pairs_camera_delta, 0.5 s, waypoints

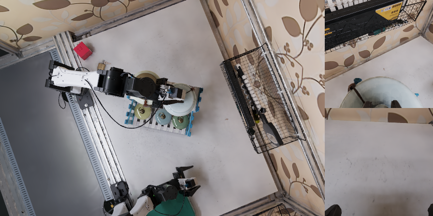R 151 330 1196, 88 -25 40, 32 94 -11, 90. L 62 -35 880, 88 17 44, -17 98 -5, 18. Camera 1296, 0 -5 -100

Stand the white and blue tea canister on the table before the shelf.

R: position x=+0 y=+0 z=+0 | L: position x=+7 y=+1 z=-26 rotation rx=+0.0 ry=+0.2 rz=+0.0 grip=-18
